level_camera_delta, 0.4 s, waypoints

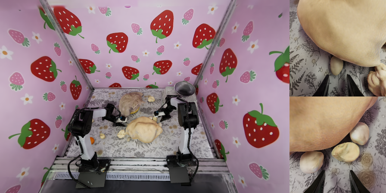R 121 865 469, -47 87 -16, -32 0 95, 42. L -194 875 425, 74 67 -9, -20 9 -97, 30. Camera 899, -2 77 64, 100 2 0

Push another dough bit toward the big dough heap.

R501501498501498499501 L505494503502500496501
